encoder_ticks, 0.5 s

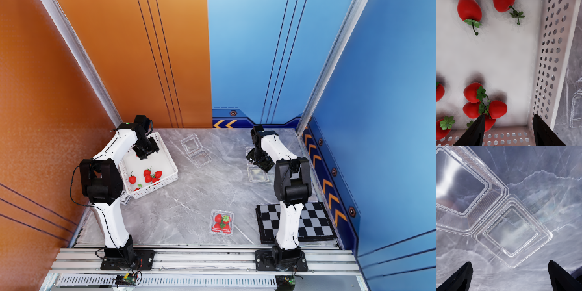R joints 9 117 95 -63 6 52, 409 -264 89, 10 -9 -99, -69 -72 0, 84. L joints -2 118 105 -64 -1 -38, 451 289 133, 23 1 -97, 56 -82 12, 53. Camera -132 -66 892, 65 1 -76, 1 -100 -1
2151,3379,3124,1330,2115,2639,84,2022,3390,3241,1322,2032,1616,53

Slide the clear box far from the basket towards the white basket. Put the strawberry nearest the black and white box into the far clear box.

2151,3377,3119,1333,2113,2639,84,2084,3490,3390,1284,1968,1681,54
